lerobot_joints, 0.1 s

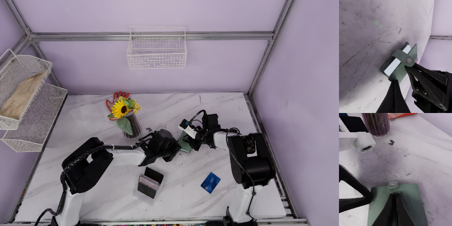R joints 8 106 55 -4 -35 -42, 395 -149 49, 38 63 -68, 87 -50 2, 5. L joints -49 122 72 9 3 -89, 350 -114 43, 46 -60 -65, 42 -50 76, 0. Camera -115 -65 882, 63 -1 -78, -2 -100 0
{"right_j1.pos": 7.7, "right_j2.pos": 106.0, "right_j3.pos": 54.6, "right_j4.pos": -3.8, "right_j5.pos": -34.6, "right_j6.pos": -41.8, "right_grip.pos": 5, "left_j1.pos": -48.6, "left_j2.pos": 122.4, "left_j3.pos": 71.9, "left_j4.pos": 9.3, "left_j5.pos": 2.6, "left_j6.pos": -89.2, "left_grip.pos": 0}

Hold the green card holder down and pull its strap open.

{"right_j1.pos": 8.2, "right_j2.pos": 108.1, "right_j3.pos": 54.9, "right_j4.pos": -5.3, "right_j5.pos": -33.4, "right_j6.pos": -41.4, "right_grip.pos": 0, "left_j1.pos": -48.7, "left_j2.pos": 125.2, "left_j3.pos": 71.3, "left_j4.pos": 11.7, "left_j5.pos": 3.8, "left_j6.pos": -89.1, "left_grip.pos": 1}
